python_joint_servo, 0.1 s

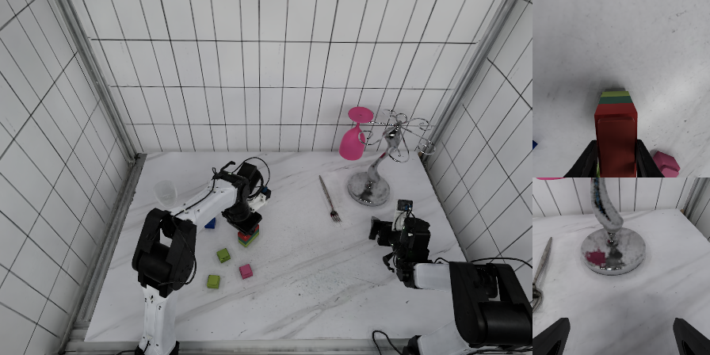R joints -4 89 25 38 1 3, 394 -328 78, 90 -7 -43, -9 -100 -3, 94. L joints -25 117 93 -59 5 14, 373 111 68, 8 -14 -99, -64 -77 6, 31. Camera -130 60 897, 65 -1 -76, 0 -100 1
right.servo_j([-0.069, 1.549, 0.432, 0.669, 0.024, 0.052])
right.gripper.move(0.094)
left.servo_j([-0.444, 2.043, 1.627, -1.030, 0.080, 0.236])
left.gripper.move(0.031)

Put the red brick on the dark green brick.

left.servo_j([-0.442, 2.056, 1.626, -1.021, 0.095, 0.255])
left.gripper.move(0.000)
